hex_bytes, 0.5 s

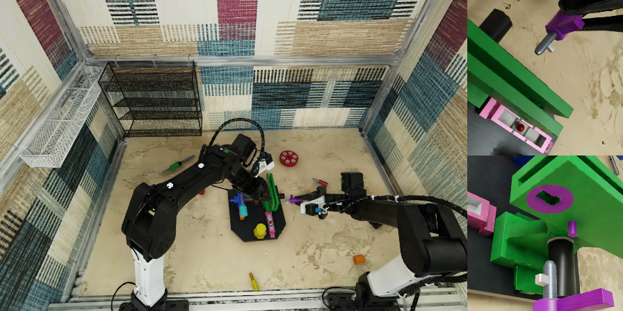R 217 781 467, -85 42 33, -6 -68 73, 17. L 86 714 443, 61 79 -6, 58 -50 -65, 33. Camera 872, -1 76 65, 100 1 0

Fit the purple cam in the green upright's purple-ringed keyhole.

80A7ED80A7F480580BFB7800800800800800800A42
